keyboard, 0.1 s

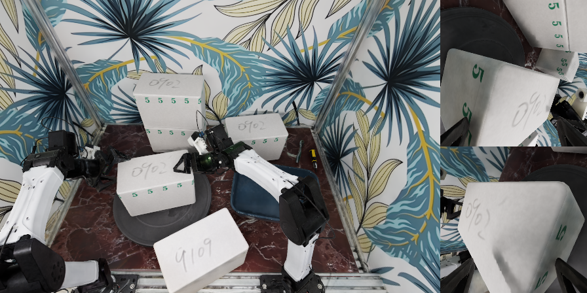R -112 677 444, -81 59 6, 55 71 43, 94. L -327 644 423, 54 71 46, 55 -71 45, 94. Camera 877, 1 78 63, 100 -2 0

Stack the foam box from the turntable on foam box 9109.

R> d1 r2 L> r4
